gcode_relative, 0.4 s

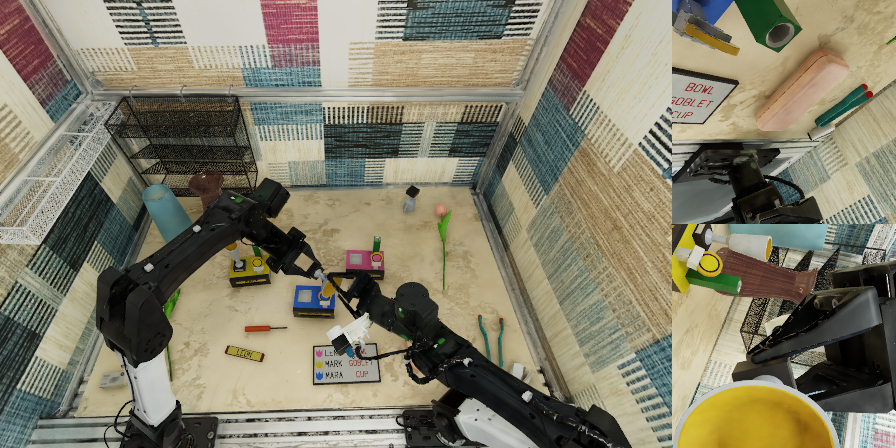R 237 -69 228, 59 79 -16, -3 23 97, 91. L 297 -9 211, -17 -67 -72, 66 -63 42, 31. Camera -116 -60 887, 62 -1 -78, -3 -100 -1

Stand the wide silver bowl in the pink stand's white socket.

T1 G91 G1 X6.9 Y6.2 Z-1.9 A0.0 B0.0 C0.0 S92.2
T2 G91 G1 X-0.4 Y1.4 Z-2.5 A0.4 B0.3 C0.0 S0.0
